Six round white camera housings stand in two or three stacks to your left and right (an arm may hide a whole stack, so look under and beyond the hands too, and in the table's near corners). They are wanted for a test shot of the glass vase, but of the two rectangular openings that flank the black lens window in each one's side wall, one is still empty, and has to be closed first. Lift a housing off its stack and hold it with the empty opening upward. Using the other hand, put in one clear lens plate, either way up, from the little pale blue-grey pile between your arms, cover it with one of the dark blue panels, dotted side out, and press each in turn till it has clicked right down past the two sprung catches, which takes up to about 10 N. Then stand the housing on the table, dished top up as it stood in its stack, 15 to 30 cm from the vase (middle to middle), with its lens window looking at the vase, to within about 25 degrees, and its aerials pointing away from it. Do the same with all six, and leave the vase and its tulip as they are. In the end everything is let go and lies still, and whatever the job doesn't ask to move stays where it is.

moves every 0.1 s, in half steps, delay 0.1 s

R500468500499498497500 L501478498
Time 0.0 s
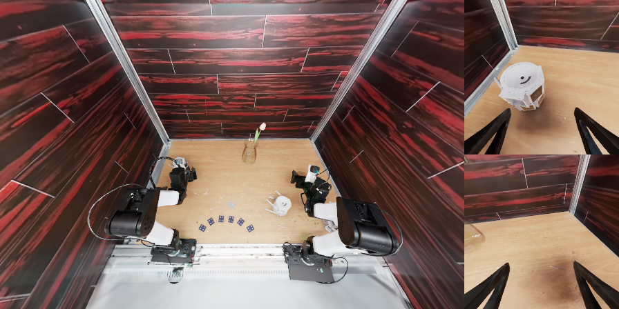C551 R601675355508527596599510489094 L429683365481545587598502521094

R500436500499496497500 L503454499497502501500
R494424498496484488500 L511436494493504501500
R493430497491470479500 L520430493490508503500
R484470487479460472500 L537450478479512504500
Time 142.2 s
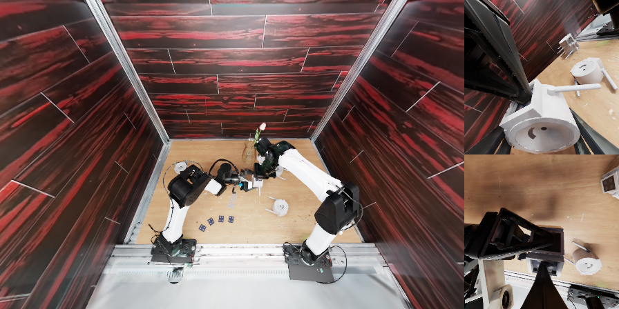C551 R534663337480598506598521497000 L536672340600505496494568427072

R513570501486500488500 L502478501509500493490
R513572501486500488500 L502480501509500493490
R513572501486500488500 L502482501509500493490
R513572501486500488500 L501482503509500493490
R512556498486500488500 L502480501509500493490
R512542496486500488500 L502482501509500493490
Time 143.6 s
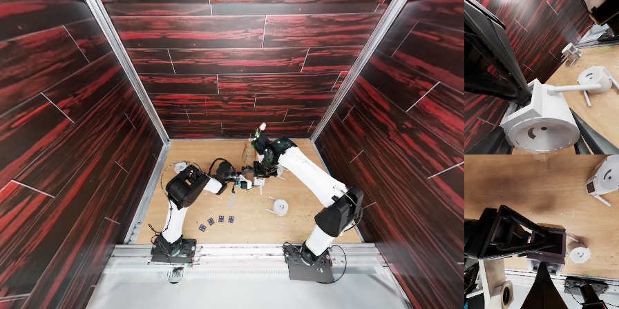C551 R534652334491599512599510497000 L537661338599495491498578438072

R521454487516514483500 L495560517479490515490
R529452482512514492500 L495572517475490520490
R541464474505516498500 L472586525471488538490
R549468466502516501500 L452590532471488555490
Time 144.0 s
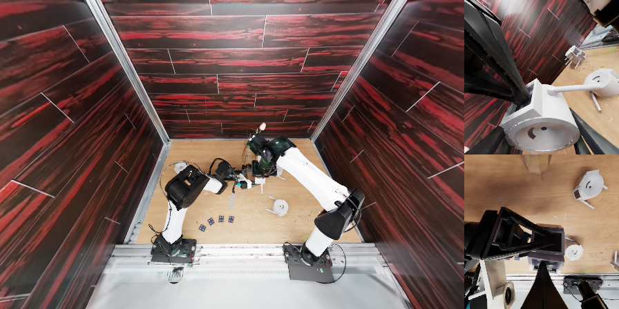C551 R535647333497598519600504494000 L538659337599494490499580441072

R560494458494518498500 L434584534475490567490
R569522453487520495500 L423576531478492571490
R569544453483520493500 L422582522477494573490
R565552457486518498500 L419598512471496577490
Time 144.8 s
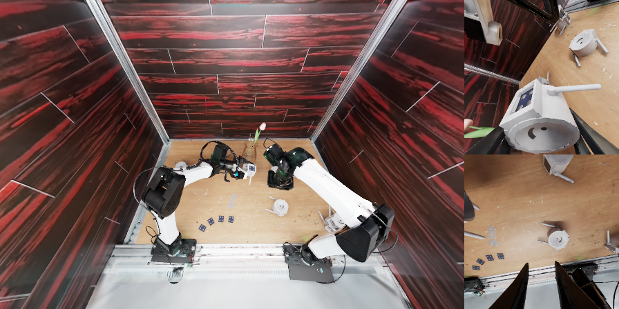C551 R554658321503600508597499477047 L522662352591542503468575442072

R540558475495518507540 L392582479468498578490
R538560477495518507528 L393588471466498577490
R534560479495516507512 L392594469465498576490
R530560480497516507500 L390596472463498575490
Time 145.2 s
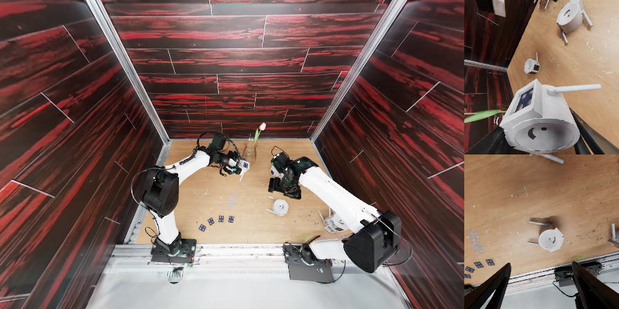C551 R562668316503600503595498468094 L512662357576565509450566443072

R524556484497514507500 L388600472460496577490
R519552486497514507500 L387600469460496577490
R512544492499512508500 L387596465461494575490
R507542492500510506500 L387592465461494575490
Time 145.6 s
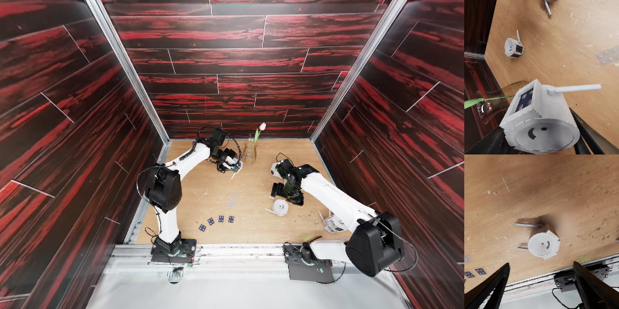C551 R566677314502600500593498462094 L502667362554583511436550441072

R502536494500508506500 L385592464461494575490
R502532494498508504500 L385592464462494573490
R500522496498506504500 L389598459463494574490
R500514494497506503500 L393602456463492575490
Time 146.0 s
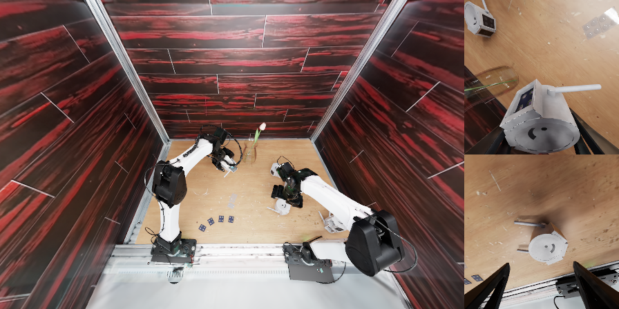C551 R566681314501600501592500460094 L492672366530594514428532439072

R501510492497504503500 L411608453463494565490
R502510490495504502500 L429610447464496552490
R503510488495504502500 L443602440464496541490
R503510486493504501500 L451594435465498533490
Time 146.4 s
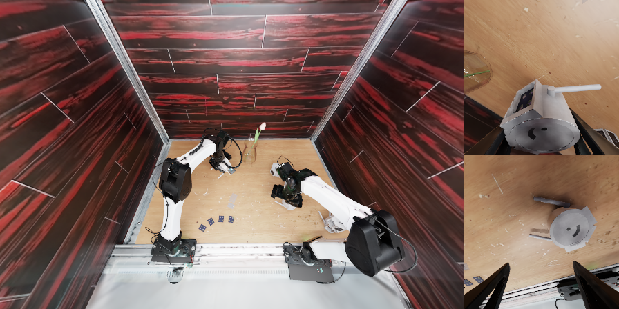C551 R566682315500600502592501460094 L486681369511598514425518436072

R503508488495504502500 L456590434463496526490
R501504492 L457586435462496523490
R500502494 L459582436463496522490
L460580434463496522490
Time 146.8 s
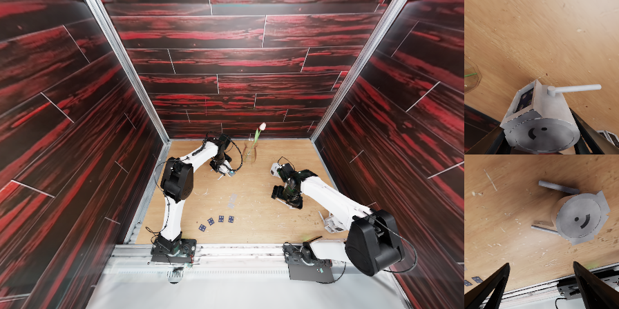C551 R567683313500600500591500458094 L486685369508599515424516437072

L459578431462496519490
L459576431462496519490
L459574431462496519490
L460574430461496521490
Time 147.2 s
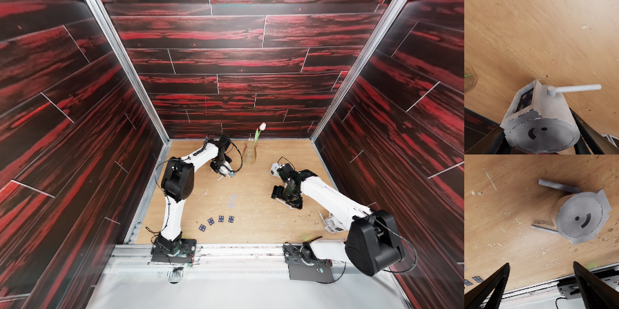C551 R566683313499600500591501458094 L486688369508598516424516437072

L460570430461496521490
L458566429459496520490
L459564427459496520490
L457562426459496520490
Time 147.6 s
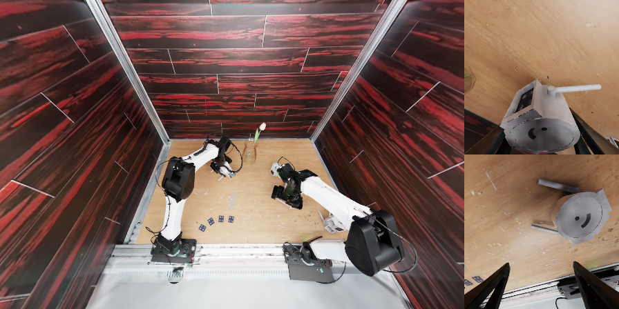C551 R566683313499600500591500458094 L486689370508598516424516437072

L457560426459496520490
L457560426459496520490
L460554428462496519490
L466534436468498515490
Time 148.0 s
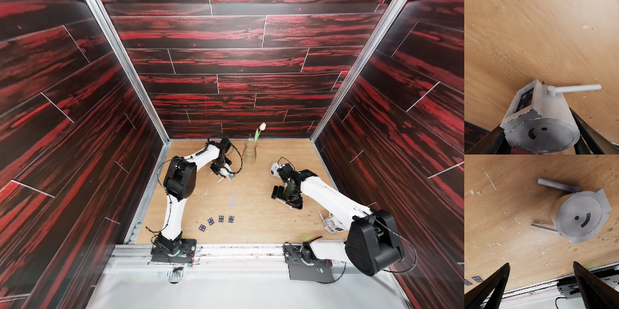C551 R567683313500600500591500458094 L484695366504600509424508435072

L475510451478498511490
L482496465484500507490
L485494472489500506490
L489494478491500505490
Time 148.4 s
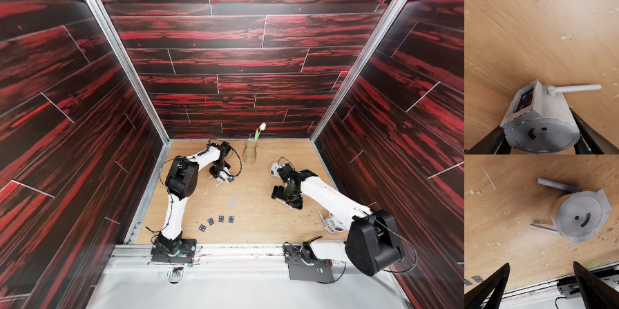C551 R567683313500600500591500458094 L482697362500600501425501434072

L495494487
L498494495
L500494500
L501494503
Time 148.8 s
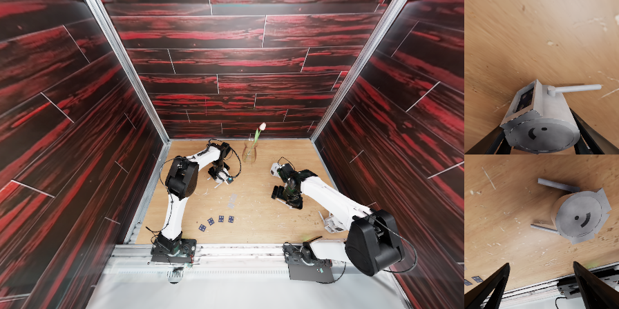C551 R567683313500600500591500458094 L481697360498600498425497434072

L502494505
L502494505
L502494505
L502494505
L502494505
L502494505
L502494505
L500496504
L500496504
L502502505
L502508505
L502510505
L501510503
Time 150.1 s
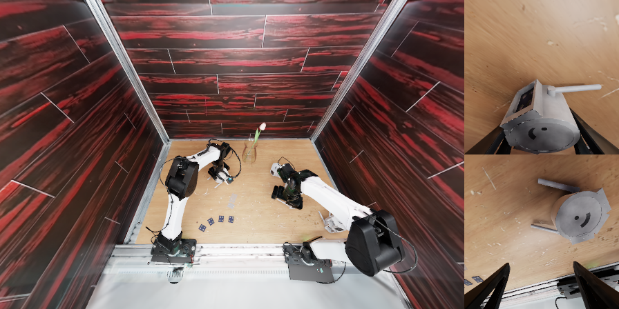C551 R567683313500600500591500458094 L481697360499600499425498434072

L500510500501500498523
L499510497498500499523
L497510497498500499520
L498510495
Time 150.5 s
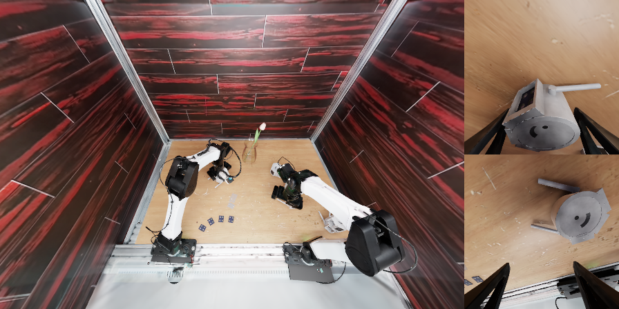C551 R567683313500600500591500458094 L481697361499600500425499434093

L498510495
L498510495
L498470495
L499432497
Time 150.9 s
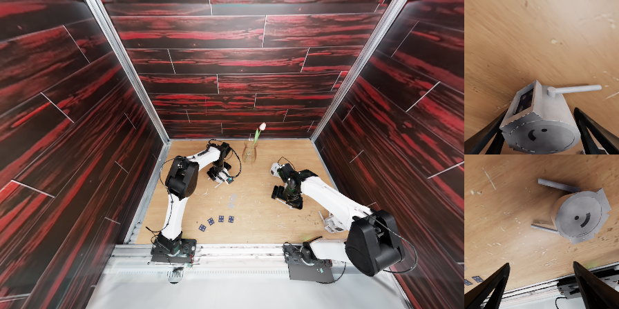C551 R567683313500600500591500458094 L481698360499600499425499434093

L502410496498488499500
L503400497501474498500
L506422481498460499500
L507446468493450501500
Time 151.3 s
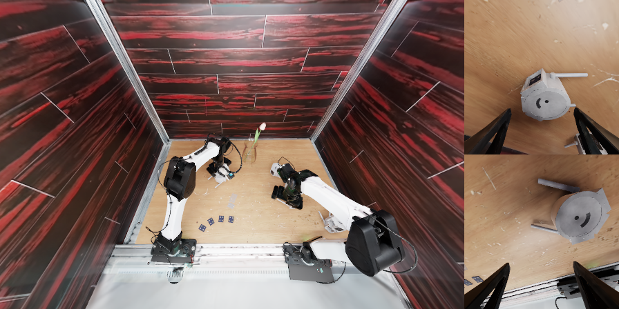C551 R567683313500600500591500458094 L482685362500600502431502428093

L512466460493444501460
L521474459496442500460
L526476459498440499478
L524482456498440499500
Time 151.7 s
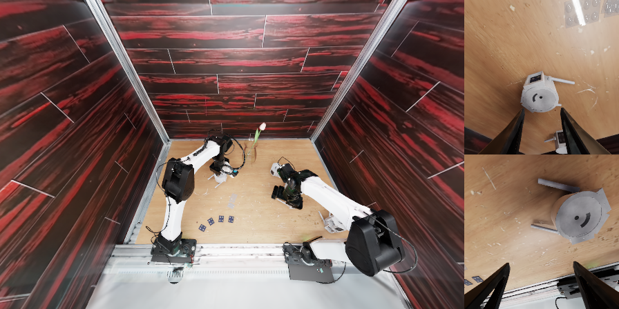C551 R567683313500600500591500458094 L484681357499600500451500413053

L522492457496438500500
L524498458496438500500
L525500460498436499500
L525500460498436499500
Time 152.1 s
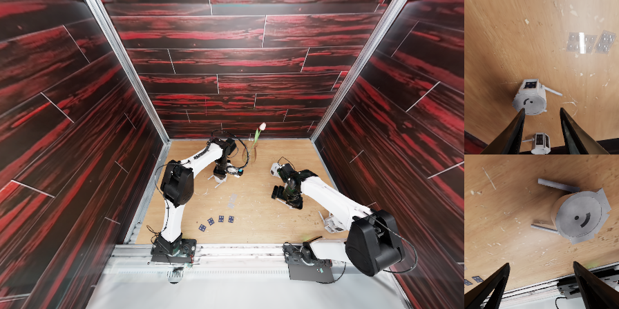C551 R567683313500600500591500458094 L488681350498600499478498403052

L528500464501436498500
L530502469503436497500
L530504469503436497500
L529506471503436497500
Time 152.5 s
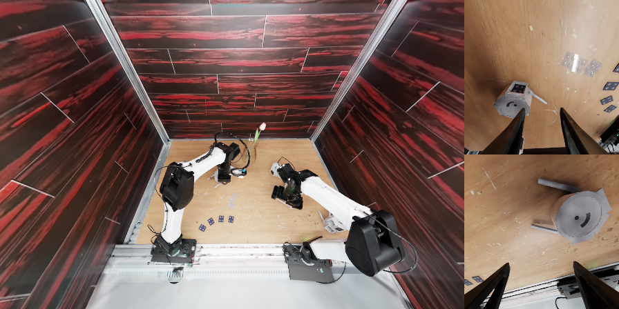C551 R567683313500600500591500458094 L491682343498600498506498400052

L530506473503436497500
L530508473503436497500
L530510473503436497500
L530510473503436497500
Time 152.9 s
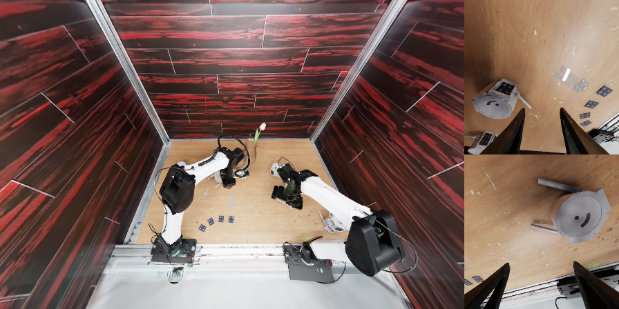C551 R567683313500600500591500458094 L495684338498600498534499406052

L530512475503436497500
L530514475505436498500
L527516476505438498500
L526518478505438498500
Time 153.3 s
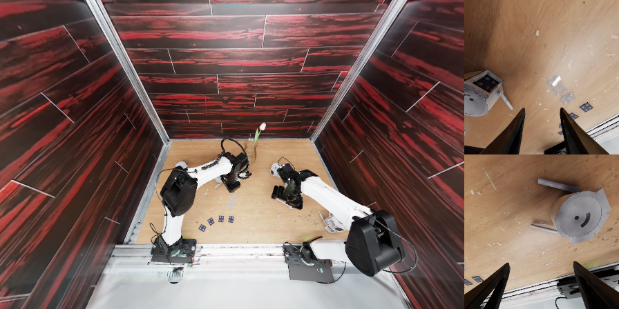C551 R567683313500600500591500458094 L499687333498600497560499420052

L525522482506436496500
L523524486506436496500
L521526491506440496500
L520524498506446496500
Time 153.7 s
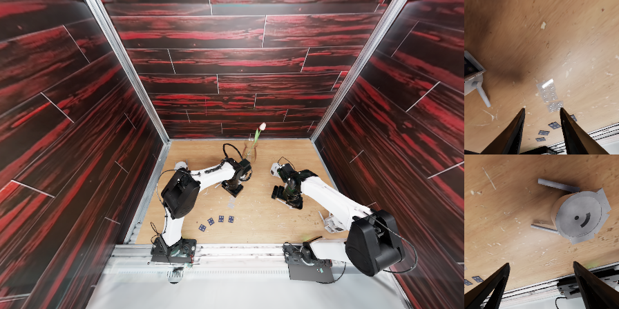C551 R567683313500600500591500458094 L501691329498600497580500440052

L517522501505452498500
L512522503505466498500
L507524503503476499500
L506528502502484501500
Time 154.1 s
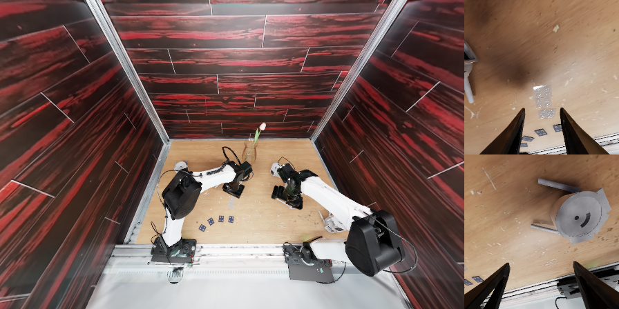C551 R567683313500600500591500458094 L502694328500600499590500456052

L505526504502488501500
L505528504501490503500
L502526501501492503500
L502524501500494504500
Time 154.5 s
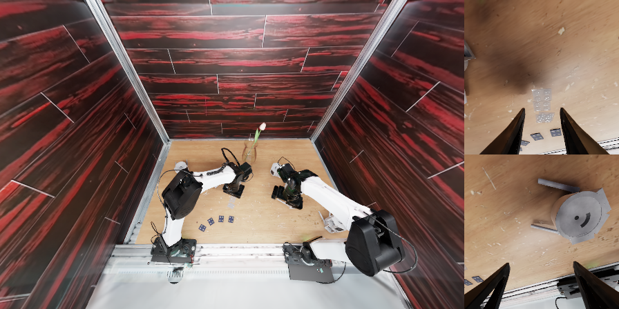C551 R567683313500600500591500458094 L503695329502600500592499461052

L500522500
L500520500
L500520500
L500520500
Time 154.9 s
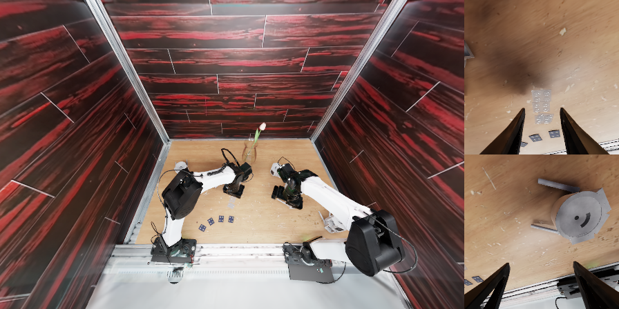C551 R567683313500600500591500458094 L503695328502600500592499462052

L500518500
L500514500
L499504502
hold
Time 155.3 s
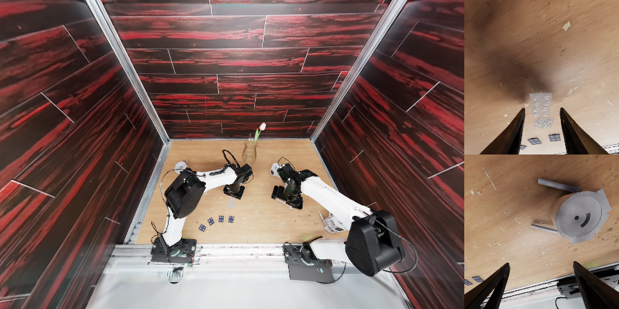C551 R567683313500600500591500458094 L503698328500600498593500462052

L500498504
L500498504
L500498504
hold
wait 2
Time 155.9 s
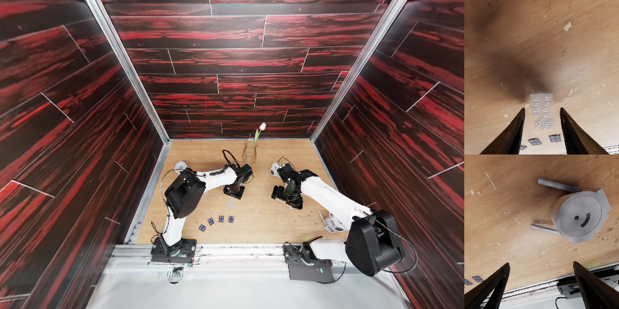C551 R567683313500600500591500458094 L503698328500600499593500462052

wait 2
R528500511500510500500 L500506504501496498500
R556502521500520500500 L500514506500490500500
R556502521501520498500 L500514506500490500500
R559502524501518498500 L497518501498492499500
R562502528499518497500 L497516501
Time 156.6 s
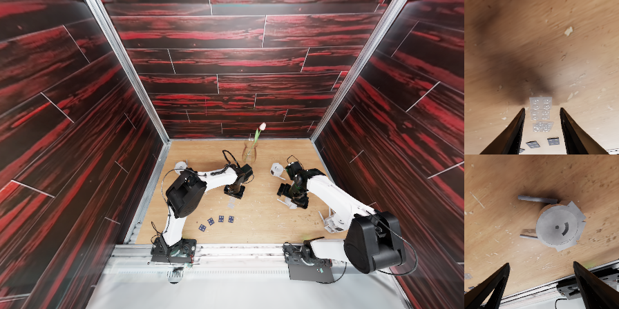C551 R575683315499600500585501447094 L504699329500600500594500465052

R550502527499514497500 L497514501
R541500527501510498500 L494516498
R534498527503506499500 L491518496
R524512531 L490516494
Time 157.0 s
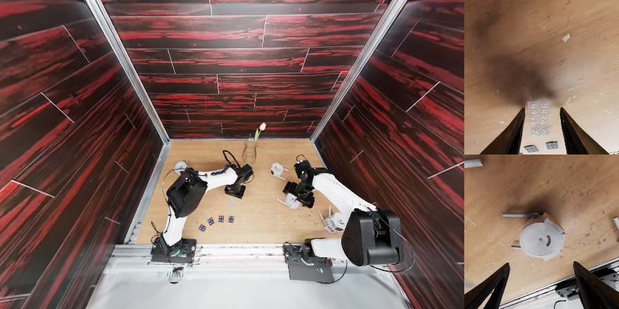C551 R583683317499600499579500439094 L505700330501600501594499465052

R512528533 L488514493
R499536528 L488514493
R497536523 L486514492
R499540513 L486514492497498503500
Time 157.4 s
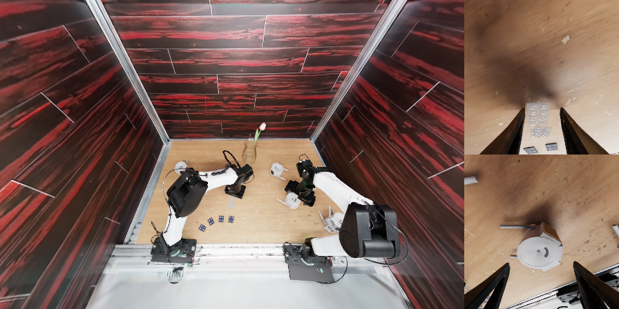C551 R585687320499600500578501437094 L505700330501600501594499465052

R498544510 L488510493
R498534510 L494504498
R496532509 L496504498
R499528508 L496504498
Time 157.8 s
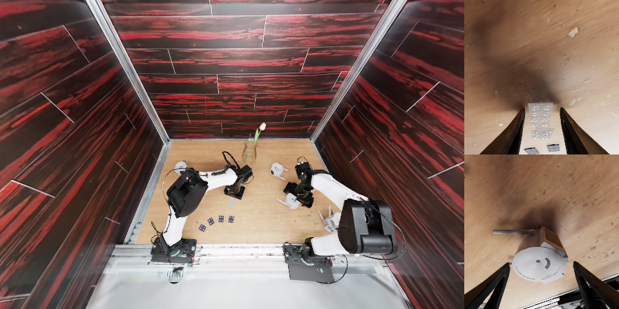C551 R585691320499600500578501437094 L504701329501600500594499465052

R498530504 L496504498
R498526504 L496504498
R498524506 L496504498
R498526506 L496504498
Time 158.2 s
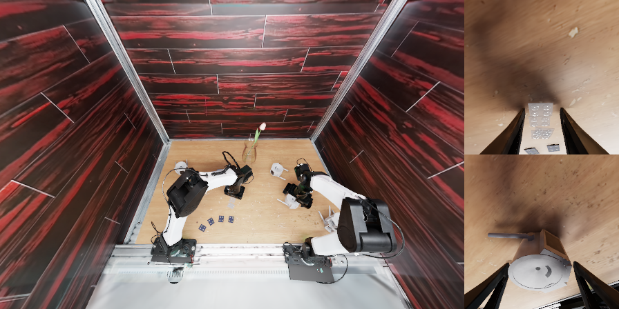C551 R585694320499600501578501437094 L504701329501600500594499465052

R497528501 L496504498
R497528501 L496504498
R497520503 L496504498
R498516506 L496504498
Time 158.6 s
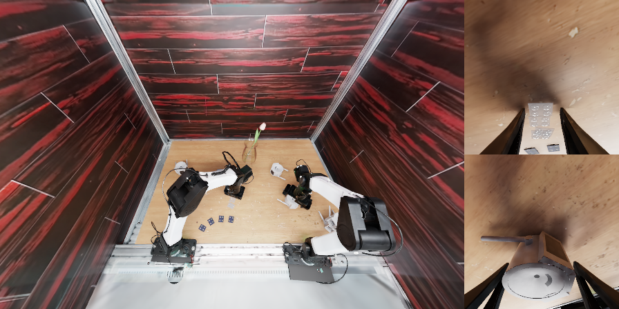C551 R585696320499600500578501437094 L504701329501600500594499465052

R498512504 L496504498
R497512501 L496504498
R497512501 L496504498
R497512501 L496504498
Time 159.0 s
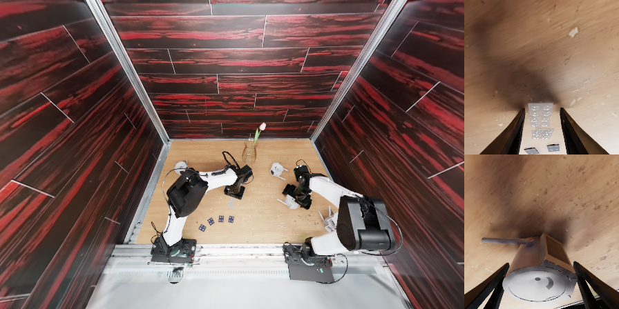C551 R585697320499600501578501437094 L504701329501600500594499466052

R497510501 L496504498
R497504501 L496504498
L496504498
L496504498
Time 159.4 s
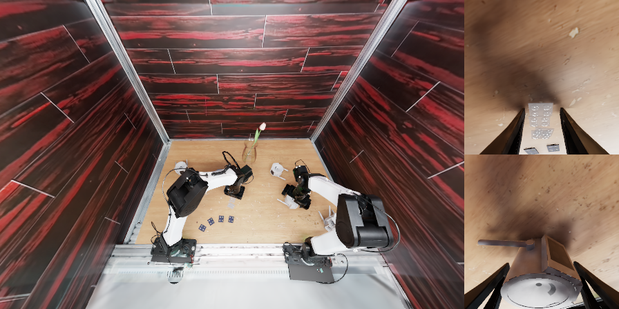C551 R585698320499600500578501438094 L504701329501600500594499466052

L496504498
L496504498
R500500500498500499460 L496504498497500501472
R500500500498500499460 L496504498497500501472
R502500501500500500460 L496502498499500502486
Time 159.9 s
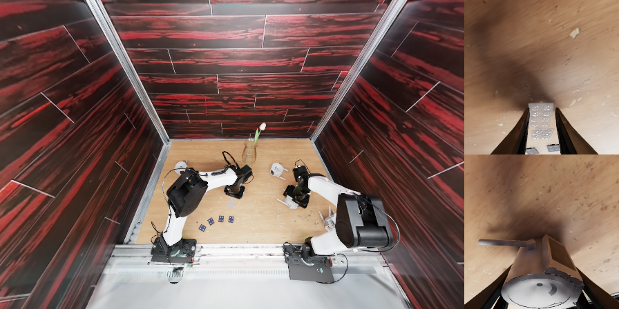C551 R584698320499600500579501438072 L504701329501600500594499466032

R503500499498502499460 L497502497497500501493
R503500499498502499460 L497502497497500501493
R503500499498502499460 L497502497497500501493
hold
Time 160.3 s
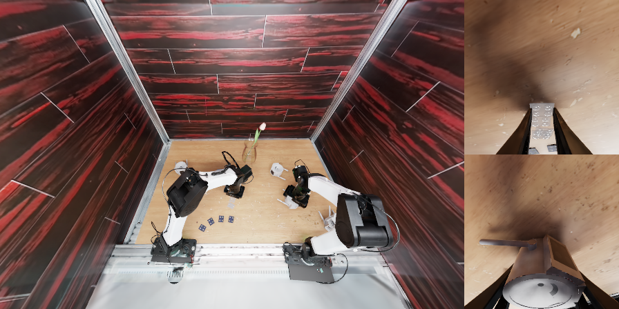C551 R584698320499600500579501438072 L504701329501600500594499466032

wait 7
R501490498
R501482498
R501482498
R499484502
R499484508506544500490
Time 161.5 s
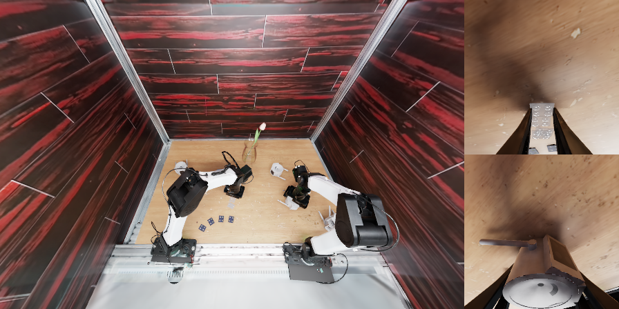C551 R585698319500600497578498438072 L504701329501600500594499466032

R499486513507590499490
R499486513507626499490
R498486514507644499490
R498494514507610499490
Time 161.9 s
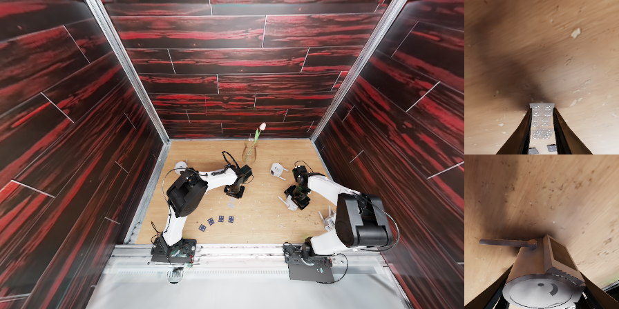C551 R585698318500600496541497409072 L504701329501600500594499466032

R498504514509570499490
R498504514508536501490
R501502513508518501490
R501502513507510499490
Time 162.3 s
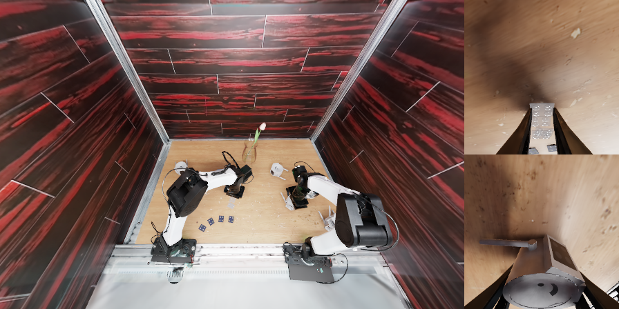C551 R584698318499600496515497401072 L504701329501600500594499466032

R501502513507506499490
R504502512507504499523
R504502512507504499523
R502502512507502499520
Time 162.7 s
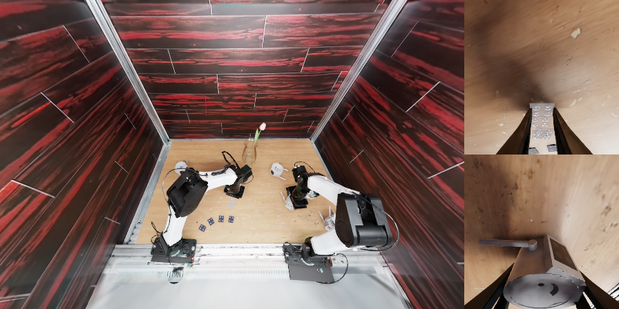C551 R584698320500600498513499401093 L504701329501600500594499466032

hold
R500502496
R500500494
R500474496
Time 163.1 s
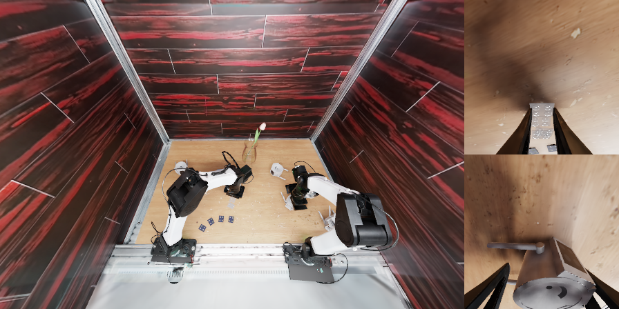C551 R584698320500600500512500401094 L504701329501600500594499466032

R499448497
R501414498
R500390504
R501414498
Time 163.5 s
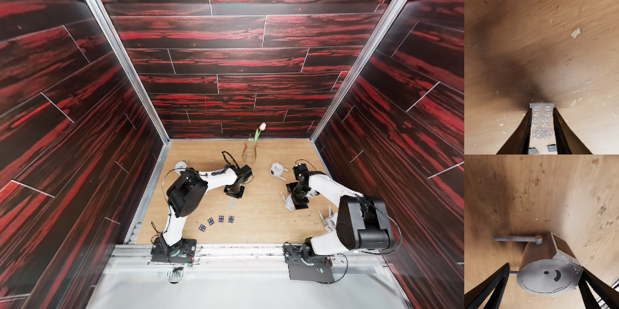C551 R584690322500600501512501401094 L504701329501600500594499466032

R501450487
R501480483494454500500
R501488487496410500500
R500488494497372501500
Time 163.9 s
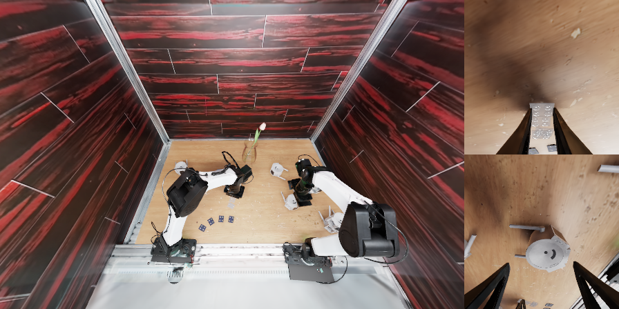C551 R584685320500600500526500403094 L504701329501600500594499466032

R501488498500352500500
R500488500500342500500
R500488500502338501500
R499488502501336503500
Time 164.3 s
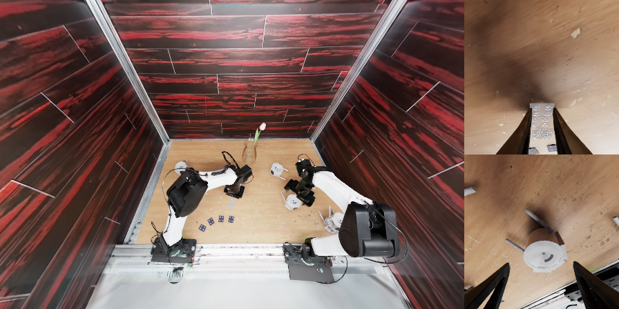C551 R585685320500600499582499443094 L504701329501600500594499466032

R499488502501334503500
R497488501501334503500
R497488501501334503500
R497488503501332503500
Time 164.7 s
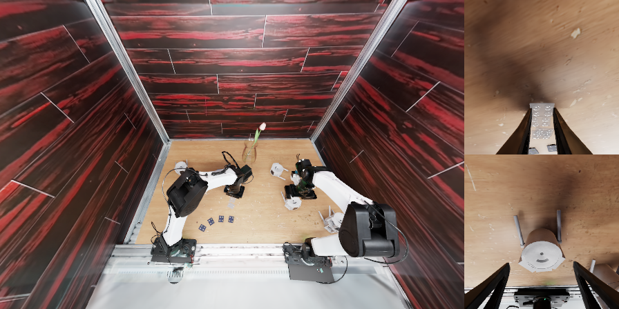C551 R585685320501600499599500517094 L504701329501600500594499466032

R497488503501332503500
R495488502500332504500
R495488502500332504500
R493488501500332504500
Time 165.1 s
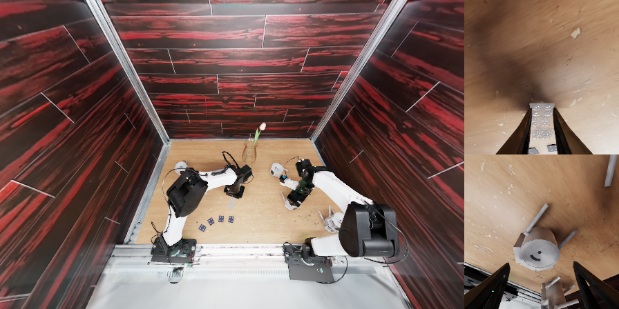C551 R585685320502600499557500582094 L504701329501600500594499466032

R493488501500334504500
R492488503500378504500
R492488503502422505500
R492488503502458505500
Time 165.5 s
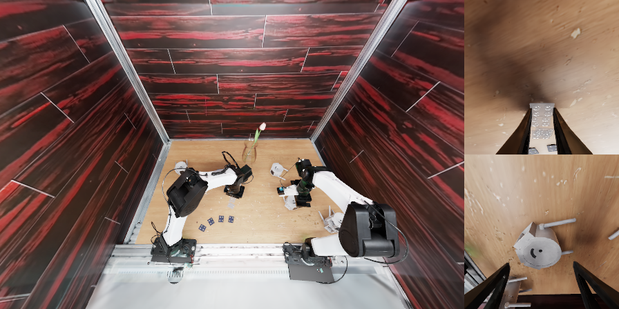C551 R586685320503600498498502600094 L504701329501600500594499466032

R492488503502478505500
R490488503502486505500
R490488503502492505500
R492488503502496505500
